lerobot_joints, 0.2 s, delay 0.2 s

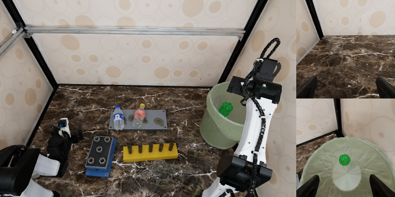R joints -22 99 123 -65 3 2, 410 -482 365, 67 -32 -67, -43 -90 1, 85. L joints -1 93 12 69 -9 3, 365 324 100, 97 13 -20, 12 -99 -7, 95. Camera -99 -63 881, 65 -2 -76, 1 -100 3
{"right_j1.pos": -22.4, "right_j2.pos": 99.3, "right_j3.pos": 122.7, "right_j4.pos": -65.1, "right_j5.pos": 2.7, "right_j6.pos": 1.7, "right_grip.pos": 90, "left_j1.pos": -0.5, "left_j2.pos": 92.5, "left_j3.pos": 11.7, "left_j4.pos": 69.0, "left_j5.pos": -8.9, "left_j6.pos": 2.7, "left_grip.pos": 100}

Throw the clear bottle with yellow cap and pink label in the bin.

{"right_j1.pos": -15.4, "right_j2.pos": 99.4, "right_j3.pos": 125.5, "right_j4.pos": -69.1, "right_j5.pos": 7.0, "right_j6.pos": 5.8, "right_grip.pos": 91, "left_j1.pos": -0.5, "left_j2.pos": 92.5, "left_j3.pos": 11.7, "left_j4.pos": 69.0, "left_j5.pos": -8.9, "left_j6.pos": 2.7, "left_grip.pos": 100}
